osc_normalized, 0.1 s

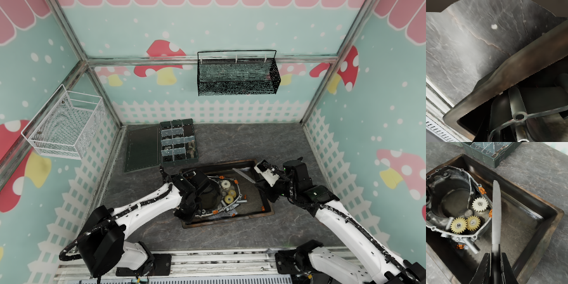R 254 -144 180, 47 56 -68, 74 -67 -4, 11. L 166 131 83, -3 -5 -100, 88 -47 0, 8. Camera -86 55 886, 62 -2 -79, -1 -100 1

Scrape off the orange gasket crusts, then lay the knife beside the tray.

[0.067, 0.025, 0.002, -0.001, 0.007, 0.114, 1.00, 0.000, 0.000, 0.000, 0.000, 0.000, 0.000, 1.00]
